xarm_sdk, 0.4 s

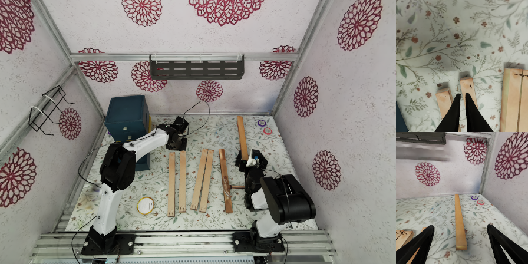R 350 -316 143, 98 -18 -7, -18 -98 1, 94. L 443 35 71, 35 -11 -93, -17 -98 5, 8. Camera -111 -55 872, 64 -1 -77, -1 -100 0
right.set_servo_cartesian([349.7, -315.6, 143.0, 170.0, -85.8, -0.2])
right.set_gripper_position(849)
left.set_servo_cartesian([442.9, 35.3, 70.8, 176.9, -21.4, -8.7])
left.set_gripper_position(71)

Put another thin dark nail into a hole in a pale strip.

right.set_servo_cartesian([349.7, -315.5, 143.2, 169.9, -85.9, -0.1])
right.set_gripper_position(850)
left.set_servo_cartesian([437.3, 48.8, 46.6, 180.4, -16.6, -6.7])
left.set_gripper_position(68)
